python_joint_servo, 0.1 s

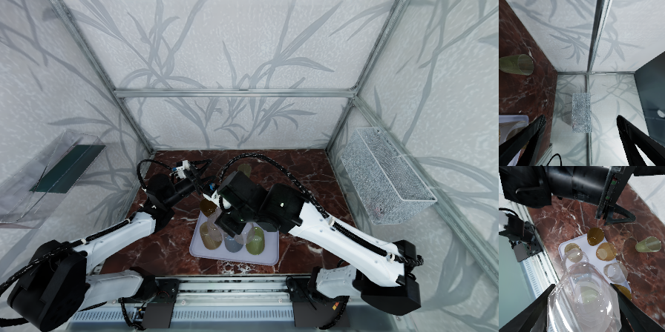R joints 62 82 91 -62 1 -1, 175 10 300, 30 53 -80, 88 -48 1, 72. L joints -21 77 37 41 23 -90, 361 88 279, 70 -71 0, 0 0 100, 95. Camera -48 -59 799, 64 0 -77, 0 -100 0
right.servo_j([1.079, 1.423, 1.588, -1.080, 0.015, -0.009])
right.gripper.move(0.072)
left.servo_j([-0.370, 1.340, 0.644, 0.715, 0.409, -1.570])
left.gripper.move(0.095)

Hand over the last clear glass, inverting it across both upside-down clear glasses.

right.servo_j([1.079, 1.429, 1.591, -1.095, 0.015, -0.008])
right.gripper.move(0.060)
